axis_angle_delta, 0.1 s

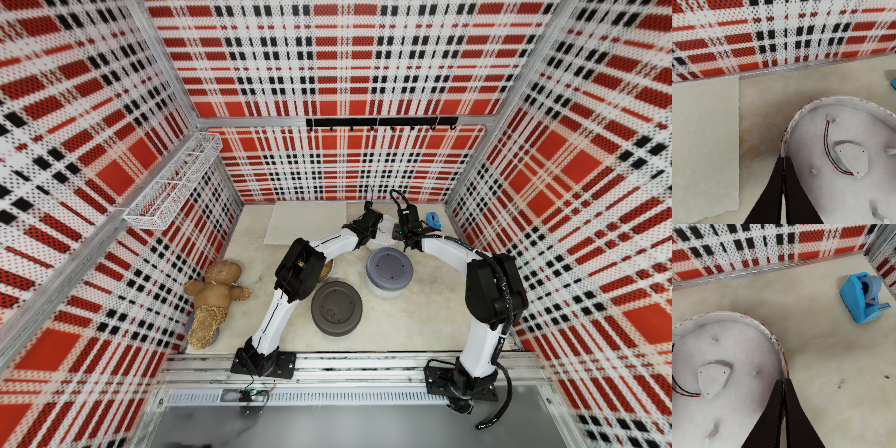R 505 -176 100, 68 -10 -73, -14 -99 0, 4. L 528 -16 99, 77 -13 -63, -15 -99 1, 3. Camera -49 62 796, 64 6 -77, 8 -100 -1

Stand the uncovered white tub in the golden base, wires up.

right position: -0.1 -0.1 0.9; rotation: -0.21 0.94 0.28 0.2; gripper: 0.0
left position: -0.1 0.1 0.9; rotation: 0.97 0.26 -0.03 0.7; gripper: 0.0
